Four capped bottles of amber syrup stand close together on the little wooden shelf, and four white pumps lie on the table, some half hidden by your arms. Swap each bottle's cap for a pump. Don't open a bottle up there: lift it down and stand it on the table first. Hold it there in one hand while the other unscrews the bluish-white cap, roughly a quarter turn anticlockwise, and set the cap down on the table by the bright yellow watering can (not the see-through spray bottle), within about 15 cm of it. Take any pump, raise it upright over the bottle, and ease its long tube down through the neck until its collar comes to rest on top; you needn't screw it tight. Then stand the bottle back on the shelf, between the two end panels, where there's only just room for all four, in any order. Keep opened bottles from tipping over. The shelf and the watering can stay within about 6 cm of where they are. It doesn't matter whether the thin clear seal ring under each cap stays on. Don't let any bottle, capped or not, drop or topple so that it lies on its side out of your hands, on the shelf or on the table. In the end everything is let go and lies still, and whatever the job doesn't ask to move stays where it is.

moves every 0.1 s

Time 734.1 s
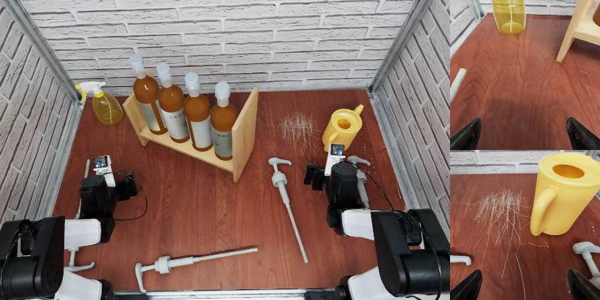C559 R579709360507548587600499493089 L416713353485551584599503516089

L502494503501502500471
L505488505502503500471
L511469512506508500485
L517450521511511501500
L523430529516515501500
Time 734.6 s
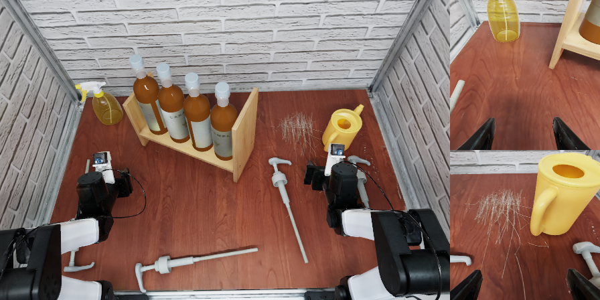C559 R579709360507548587600499493089 L418706356490547588599502510061

L527425530517517501500
L529426527516518500500
L530428525515519499500
L531428524515520498500
L532426524516521498500
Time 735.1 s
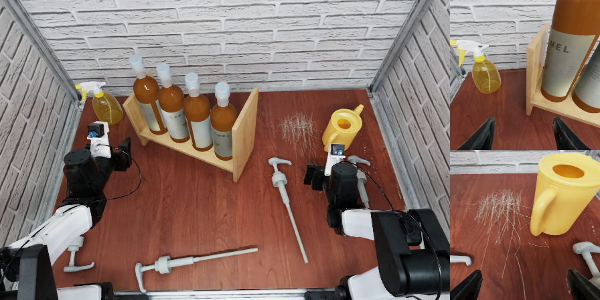C559 R579709360507548587600499493089 L426679368509528596600500491061

L533425525516522497500
L534425526516523497500
L533433528515522496500
L532444529513520495500
L527461522509516496500
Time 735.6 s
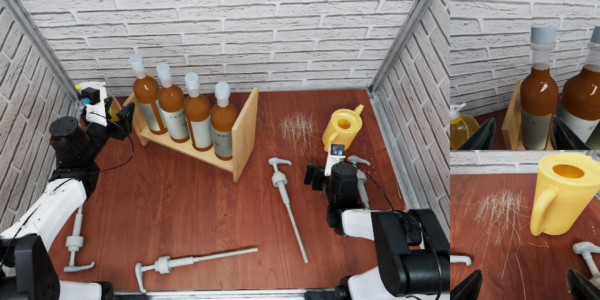C559 R579709360507548587600499493089 L436654380532508594595501468061

L522468516508512496500
L515475507506508497500
L510480504505505497500
L507485502504504498500
L506487502504503499500
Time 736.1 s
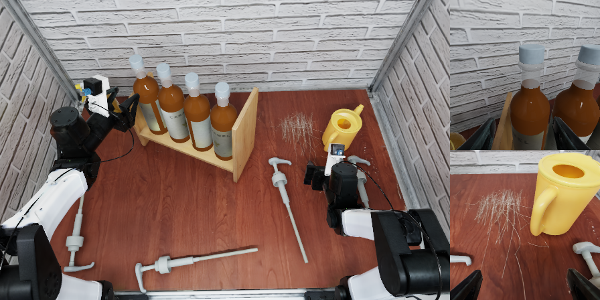C559 R579709360507548587600499493089 L439650383539505592592500461061

L505487502504502499500
L504486502504502499500
L504488502504501499500
L502492501503501499500
L501497500
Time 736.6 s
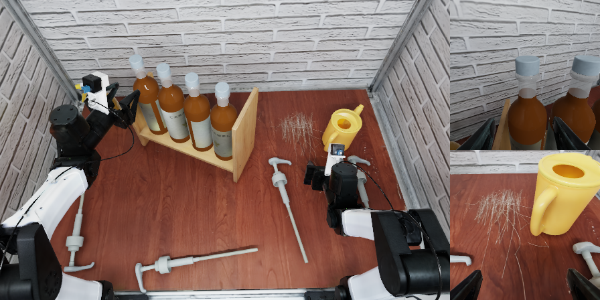C559 R579709360507548587600499493089 L441646383540501591591500460061

hold
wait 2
L501500504
L504500508
L509499518
L514498525
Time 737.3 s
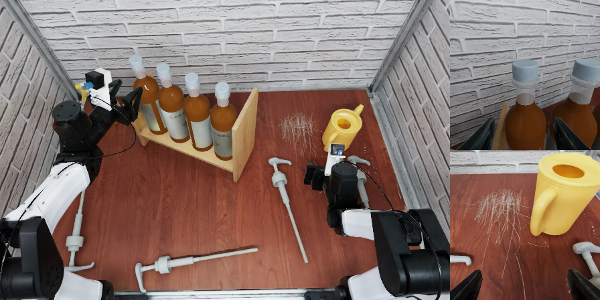C559 R579709360507548587600499493089 L443646386542500591591500458061

L516497529
L514498530
L509501524498497500500
L505504519497497501500
L500508511496496501491
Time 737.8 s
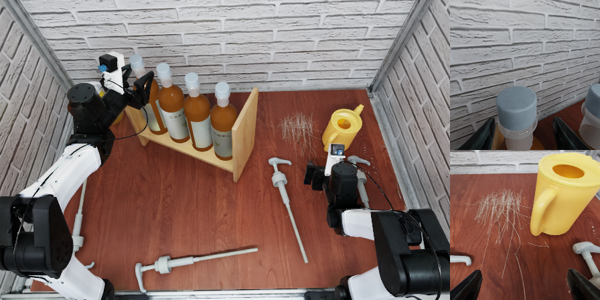C559 R579709360507548587600499493089 L449643396543498590590501457058

L497508506496497501491
L497508503496497501495
L497508502497497501500
L497507502497497501500
L497507502497498501500
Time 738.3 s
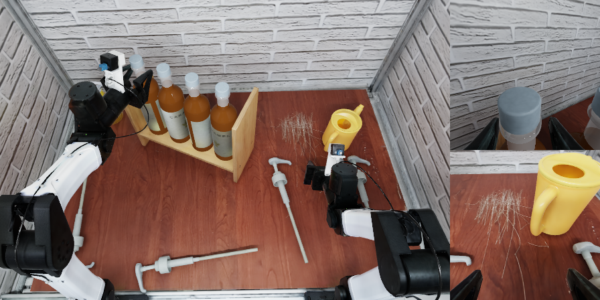C559 R579709360507548587600499493089 L449643397542500591591501458052

L498506501497498501490
L499504501498499500490
L500502500499499500495
L500500500
hold
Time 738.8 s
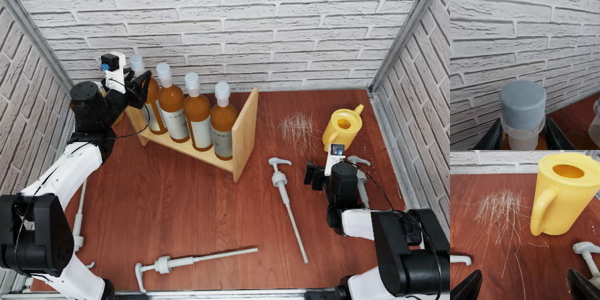C559 R579709360507548587600499493089 L448645397540502591591500460042

hold
L500499500501501500460
L500499500501501500460
L500499500501501500472
L500499500501500500472
L500499500501500500472
L500483499505500500490
L500468498509500500490
L500466498510500500490
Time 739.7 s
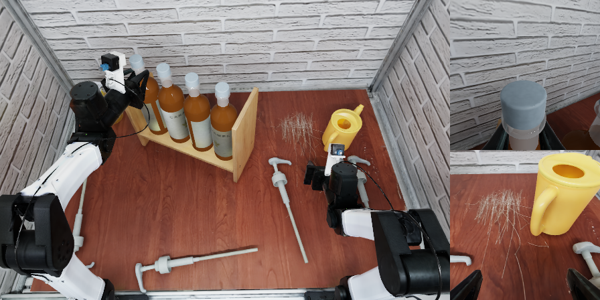C559 R579709360507548587600499493089 L448645398540502591592500460029

L500453497514500499490
L499439495518500499490
L499439495518500499490
L499440494518500499490
L499440493518500499490
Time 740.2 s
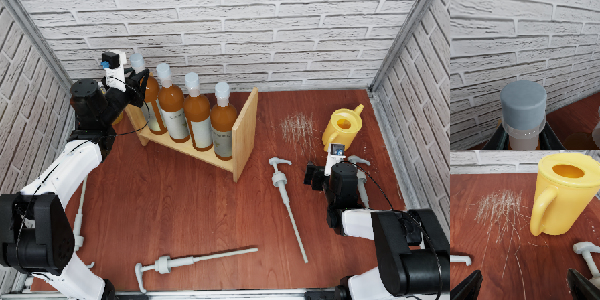C559 R579709360507548587600499493089 L448645398540504591591499460029

L499440492519500499490
L499440492519500499490
L499440492519500499490
L497441487519500499490
L494442481519500499490
